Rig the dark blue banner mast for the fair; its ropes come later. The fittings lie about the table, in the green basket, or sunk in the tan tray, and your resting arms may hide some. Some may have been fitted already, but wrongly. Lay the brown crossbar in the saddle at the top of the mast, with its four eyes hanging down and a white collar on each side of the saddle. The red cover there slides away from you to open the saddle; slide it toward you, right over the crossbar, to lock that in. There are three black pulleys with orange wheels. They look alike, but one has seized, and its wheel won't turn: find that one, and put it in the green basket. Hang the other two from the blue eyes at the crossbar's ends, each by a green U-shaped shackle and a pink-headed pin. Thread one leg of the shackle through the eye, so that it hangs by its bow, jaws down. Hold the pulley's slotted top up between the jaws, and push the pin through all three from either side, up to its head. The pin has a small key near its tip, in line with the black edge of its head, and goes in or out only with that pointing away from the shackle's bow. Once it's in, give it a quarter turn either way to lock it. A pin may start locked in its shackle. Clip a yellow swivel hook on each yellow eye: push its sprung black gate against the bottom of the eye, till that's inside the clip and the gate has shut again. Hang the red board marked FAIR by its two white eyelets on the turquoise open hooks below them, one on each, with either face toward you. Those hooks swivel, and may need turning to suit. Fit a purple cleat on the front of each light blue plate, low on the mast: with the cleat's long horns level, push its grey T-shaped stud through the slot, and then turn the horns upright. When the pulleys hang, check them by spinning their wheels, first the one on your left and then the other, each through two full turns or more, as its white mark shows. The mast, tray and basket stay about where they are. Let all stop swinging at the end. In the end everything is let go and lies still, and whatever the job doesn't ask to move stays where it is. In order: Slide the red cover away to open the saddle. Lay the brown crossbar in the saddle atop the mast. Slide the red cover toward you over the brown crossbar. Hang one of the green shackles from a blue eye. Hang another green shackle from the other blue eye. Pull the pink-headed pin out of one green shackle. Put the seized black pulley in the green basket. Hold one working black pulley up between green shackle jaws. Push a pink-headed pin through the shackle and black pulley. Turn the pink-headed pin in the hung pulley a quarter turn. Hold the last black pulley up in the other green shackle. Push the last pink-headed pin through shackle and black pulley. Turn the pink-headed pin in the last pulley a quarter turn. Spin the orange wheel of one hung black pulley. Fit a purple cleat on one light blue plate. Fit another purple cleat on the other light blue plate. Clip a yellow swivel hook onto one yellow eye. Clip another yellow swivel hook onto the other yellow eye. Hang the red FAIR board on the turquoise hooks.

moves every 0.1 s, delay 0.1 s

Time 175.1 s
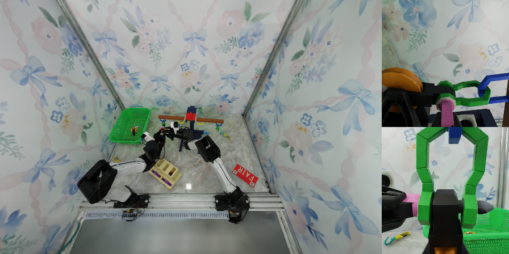C551 R446676388406469509510500599021 L450665380510500600507400499009

R500500499500500500522 L501499504499499492500
R500500499500500500522 L501499504500499495500
R500500499500500500516 L501499504
L501499504
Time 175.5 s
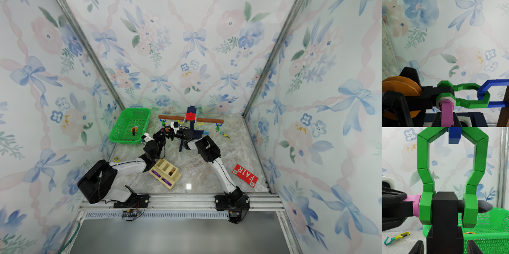C551 R446676388406469509510500599041 L450665380509500600503400500009

L501499504
L501498503
R509509501 L501498502
R517517502 L500498501
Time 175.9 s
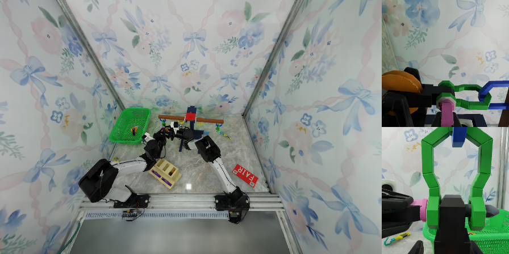C551 R446675387406468509510499599041 L451665381509500600502400500009

R524524499497500498500 L500498500500500500533
R530528498494500496500 L500499500500500500533
R526525496493499495500 L500500486500501501521
R520514494495498496500 L499502472
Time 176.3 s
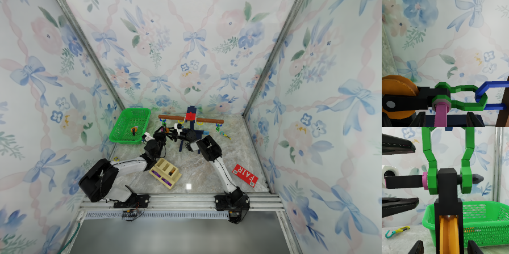C551 R455683388405472514513505599041 L450664380508499600501400499041

R511503494498498498500 L497504465
R505500494 L497505466
R502503496 L496508479497499502500
R501507497499498498500 L497512489496499504500
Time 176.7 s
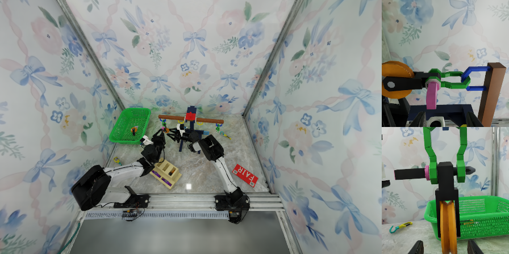C551 R456681387405472513512504599041 L450661372508496600498400496041

R501508497498498498500 L498514494496499504500
R501508497498498498500 L499515495496500504500
R501507498 L500514495496501504500
R501505500 L501514495496501504500
